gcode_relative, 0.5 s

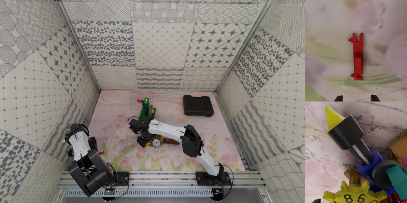R 210 102 59, 1 -2 -100, 73 -68 2, 65. L 141 428 84, 1 0 -100, 94 35 1, 31. Camera -116 76 888, 64 -1 -77, 0 -100 2

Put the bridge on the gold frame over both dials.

T1 G91 G1 X-0.5 Y-0.7 Z2.0 A-0.2 B0.1 C0.0 S79.8
T2 G91 G1 X0.0 Y0.0 Z0.0 A0.0 B0.0 C0.0 S29.8
